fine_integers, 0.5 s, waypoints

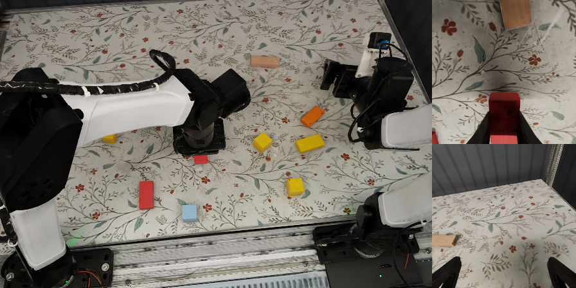R 376 -348 101, 94 -6 -34, -11 -99 -12, 96. L 228 12 40, 17 1 -99, 0 -100 -1, 29. Camera -114 11 708, 46 -5 -88, -10 -100 0
37600,-34785,10113,-25287,2518,-17872,9598,22789,1247,4020,-31246,-35,-2623,2889

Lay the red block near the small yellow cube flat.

37611,-34783,10138,-25278,2517,-17882,9597,22877,1133,2440,-31205,-8,-2610,2195
